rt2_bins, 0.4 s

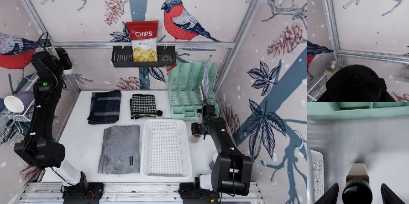R 299 -334 110, 33 0 -94, 0 -100 0, 61. L 514 402 492, 96 27 -2, 27 -96 -2, 54. Camera -121 -63 896, 63 0 -77, 0 -100 0

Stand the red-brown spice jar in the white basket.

0 128 128 128 128 128 129 141 112 86 116 129 130 125 115
